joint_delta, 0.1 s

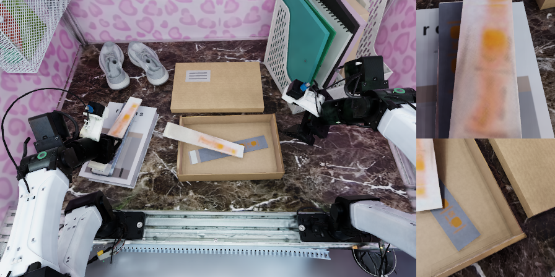R joints 4 62 45 -43 -35 -56, 249 -189 163, 37 60 -71, 91 -40 13, 89. L joints 20 38 23 -37 24 27, 216 306 107, 66 -20 -72, -28 -96 2, 42. Camera -119 1 713, 49 5 -87, 2 -100 -4

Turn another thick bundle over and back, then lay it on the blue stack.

R500500500501500500501 L525470449566475465483
